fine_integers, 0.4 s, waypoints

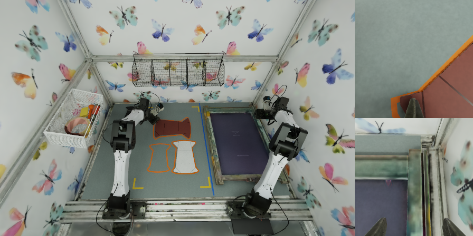R 560 -531 87, 67 1 -74, 1 -100 -1, 67. L 566 184 23, 41 -45 -79, -75 -66 -2, 0. Camera -112 48 870, 63 0 -78, -1 -100 0
56016,-53128,8693,-29234,-166,-11220,6670,56623,18383,2347,25067,-11512,8695,0

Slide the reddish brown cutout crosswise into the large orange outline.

56017,-53130,8706,-29234,-165,-11228,6652,56350,19091,2575,25358,-11407,8516,0
